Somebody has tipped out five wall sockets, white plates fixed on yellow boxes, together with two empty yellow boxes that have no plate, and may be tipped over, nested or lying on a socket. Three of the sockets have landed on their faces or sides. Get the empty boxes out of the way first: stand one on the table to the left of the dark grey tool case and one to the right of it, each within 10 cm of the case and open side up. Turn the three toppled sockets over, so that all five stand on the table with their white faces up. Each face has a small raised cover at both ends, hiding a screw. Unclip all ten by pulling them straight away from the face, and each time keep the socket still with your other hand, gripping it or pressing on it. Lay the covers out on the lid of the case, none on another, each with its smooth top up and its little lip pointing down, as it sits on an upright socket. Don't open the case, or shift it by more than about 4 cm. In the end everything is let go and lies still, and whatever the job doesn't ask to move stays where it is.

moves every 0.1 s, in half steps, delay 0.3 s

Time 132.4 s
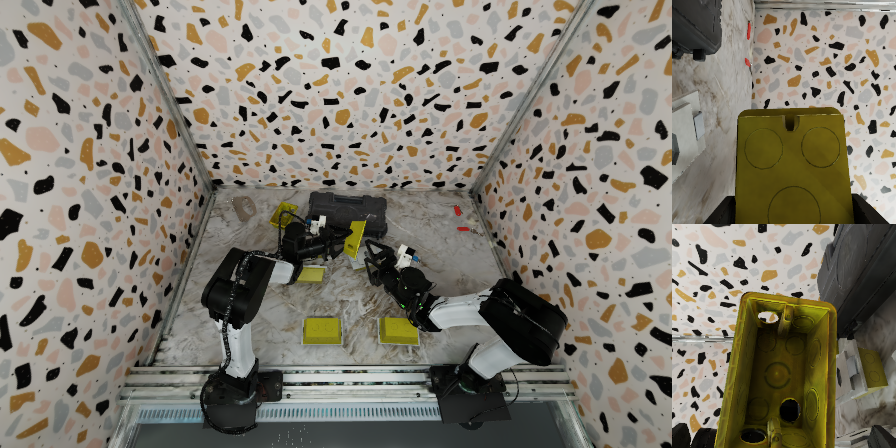C552 R528678363445501583504600502095 L516677376593510536508401508057

R493476506506502507500 L493452495519500490500
R493480506504502506500 L495454496518500492500
R497488503 L497458497517502494500
L500464496515502495500
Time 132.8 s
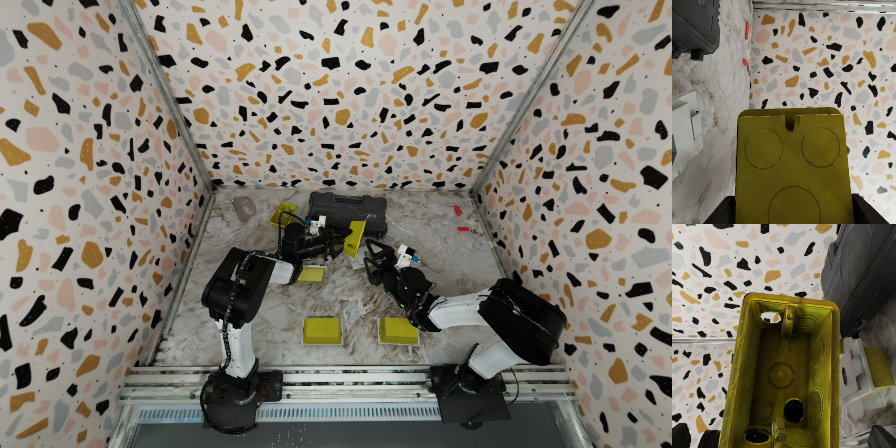C552 R528677363445499584501600502095 L516677376593509536507401508057

L500470496512502496500
L500476496508500497500
L501486496
L501496498
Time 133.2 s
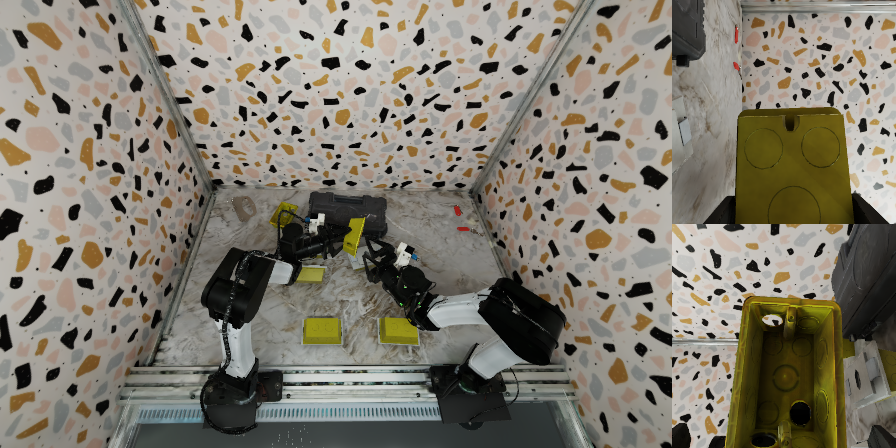C552 R527674364446496584499600504095 L516674376593505537504400503057

L503504499
L503506499
L502506501
L503506499
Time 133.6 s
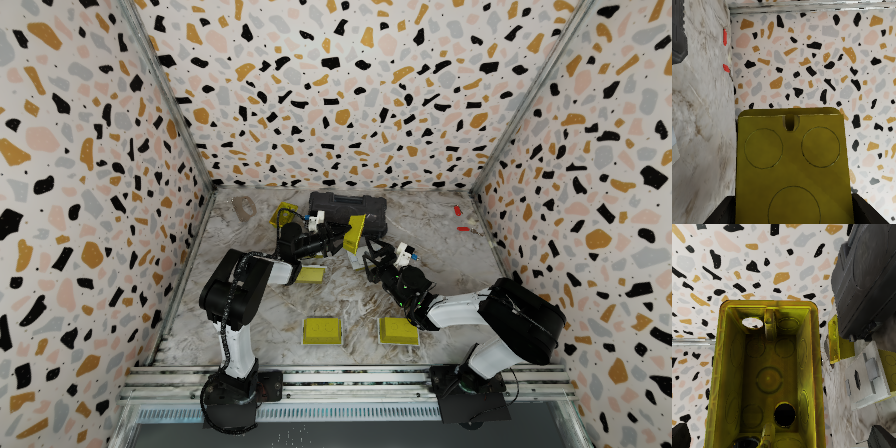C552 R527675364446496584499600504095 L515671375593502537503400499057

L503506499
L500506500
L500506500
L500506500
L500506500
L500504500
L500504500
L500504500
R487506506498492495500 L500504500
R476510512493484491500
R468502528494484493500
R465496540496486494500
R468500548498494495500
R471506551
R476508544
R483506538499500497500
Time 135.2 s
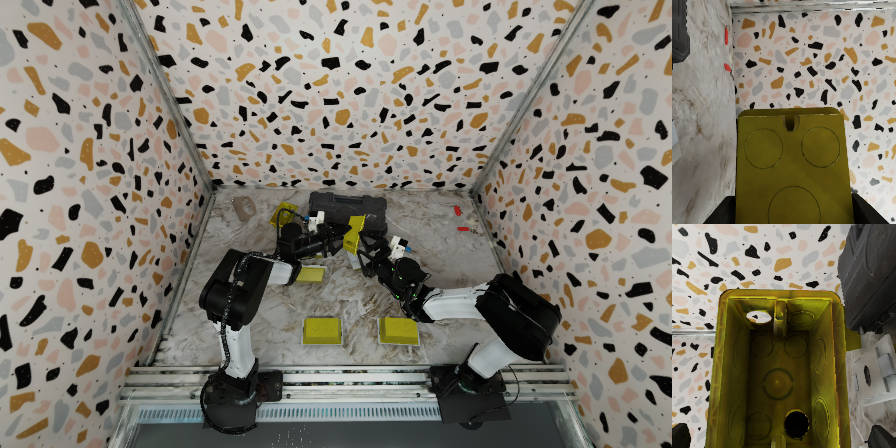C552 R522673368441497580499600503095 L515671375593503537503400500057

R496498526501504498500
R504490517504506501500
R508490512504506501500
R509490510
